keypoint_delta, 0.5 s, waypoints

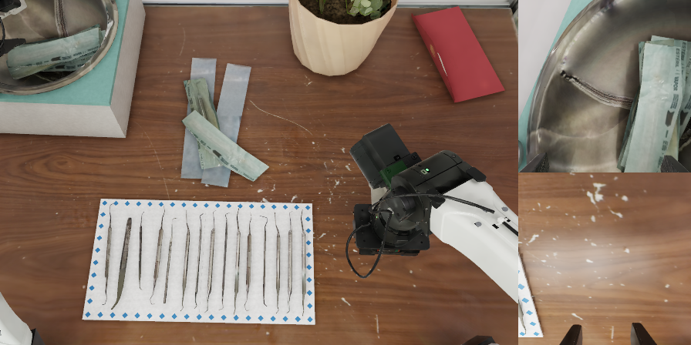R 195 762 208, -1 100 -1, 100 0 -2, 35. L -422 684 577, 40 64 66, 37 54 -75, 78. Camera 850, 1 92 40, 100 -1 0

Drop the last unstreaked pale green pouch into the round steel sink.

R500500500496499500505499500 L617451475467534438524542470
